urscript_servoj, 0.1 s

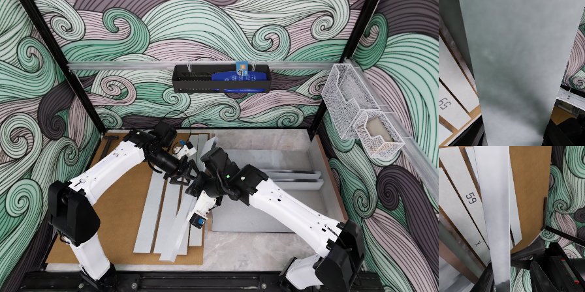R joints 47 82 76 -44 -18 -111, 220 14 250, 20 66 -72, 17 70 69, 37. L joints -28 104 96 -68 46 -19, 284 18 226, -18 -72 -67, -18 -65 74, 61. Camera -127 -75 895, 65 1 -76, 0 -100 -1
servoj([0.8261, 1.4308, 1.3301, -0.7719, -0.3148, -1.9407]) # right
rq_move(152) # right
servoj([-0.4865, 1.8233, 1.6796, -1.1812, 0.7975, -0.3260]) # left
rq_move(89) # left

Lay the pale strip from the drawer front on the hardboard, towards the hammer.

servoj([0.8144, 1.4243, 1.3315, -0.8163, -0.3244, -1.9489]) # right
servoj([-0.4861, 1.8249, 1.6802, -1.1833, 0.8170, -0.3222]) # left
rq_move(132) # left
